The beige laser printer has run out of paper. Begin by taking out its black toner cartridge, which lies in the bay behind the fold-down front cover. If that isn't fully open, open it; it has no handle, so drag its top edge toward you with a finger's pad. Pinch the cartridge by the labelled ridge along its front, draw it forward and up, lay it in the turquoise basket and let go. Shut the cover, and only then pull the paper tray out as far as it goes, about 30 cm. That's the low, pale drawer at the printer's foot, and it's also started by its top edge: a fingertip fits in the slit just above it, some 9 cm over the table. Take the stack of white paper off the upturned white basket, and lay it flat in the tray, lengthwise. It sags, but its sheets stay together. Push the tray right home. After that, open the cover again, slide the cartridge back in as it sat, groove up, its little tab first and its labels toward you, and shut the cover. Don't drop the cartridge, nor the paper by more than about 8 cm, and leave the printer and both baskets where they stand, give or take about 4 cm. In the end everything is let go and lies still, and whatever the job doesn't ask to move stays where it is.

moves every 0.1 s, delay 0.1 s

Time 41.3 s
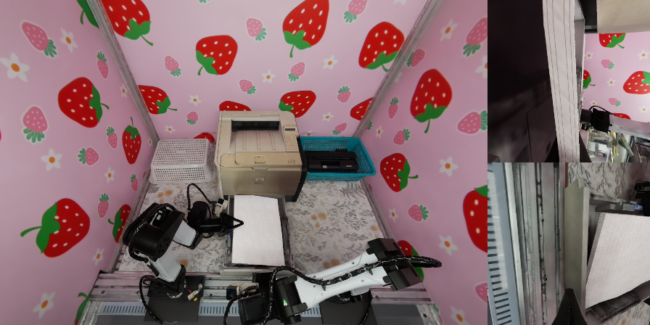C550 R509697284474587542501457590000 L498705337595527516527404501010

hold
hold
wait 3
L496511495495498516535
L493523491490497532535
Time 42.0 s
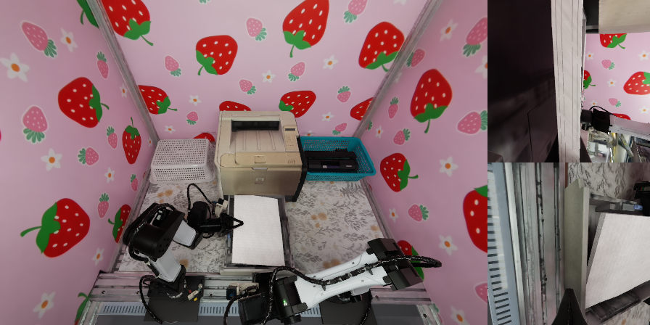C550 R509697284474587542501457590000 L498706337594529516529404502014

L494518492493498538526
L492523492493498541500
L492522488493501536500
L494516484495505531500
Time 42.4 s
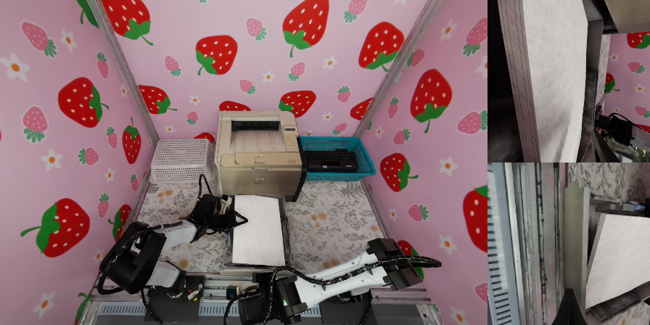C550 R509697284474587542501457590000 L500705337583554517554416501044

L482506485495505522500
L469498488496503514500
L457493497501500512500
L452491505506498513500
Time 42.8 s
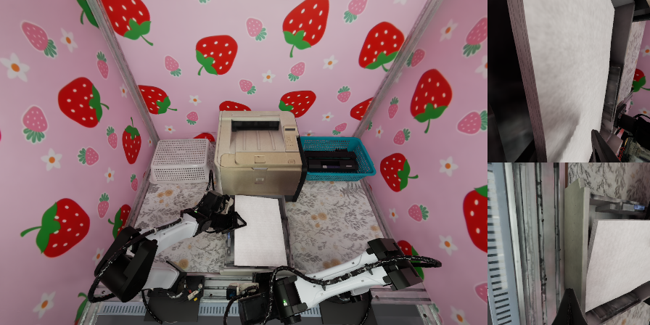C550 R509697284474587542501457590000 L496705335570570513571429500045

L465483503518507519500
L474479498527515525500
L486470498534525533500
L493463503538531539500
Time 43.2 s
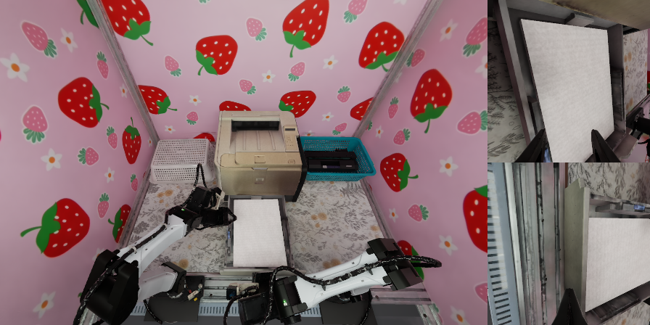C550 R509697284474587542501457590000 L487696338562574527578441480045

L500456515539535544540
L502455523539536547540
L504457529538536550531
L506460531538536552512
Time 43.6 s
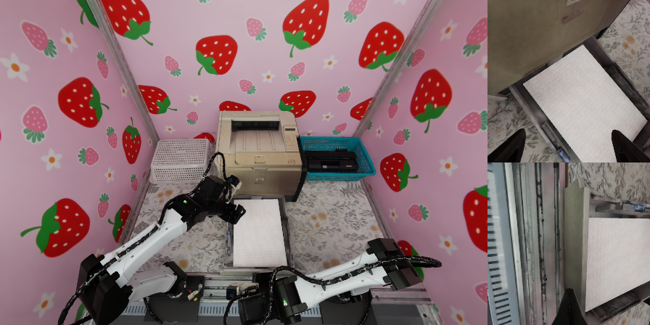C550 R509697284474587542501457590000 L493675343550576542574488433086

L509461534537536552506
L513461537536535552500
L514468541531531547500
L514476543527526543500
